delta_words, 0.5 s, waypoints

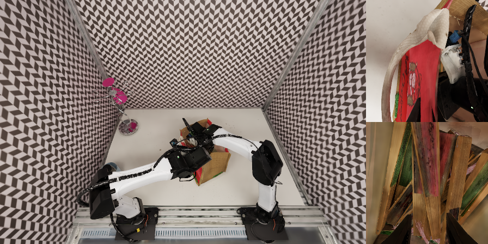R 92 786 408, -10 99 9, 68 0 73, 45. L 25 678 350, 10 71 70, 75 -52 42, 12. Camera 872, -1 77 64, 100 1 0

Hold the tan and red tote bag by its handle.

R left 6 down 15 away 9 tipaway 2 ccw 5 tipright 1 close 7 L right 0 close 12
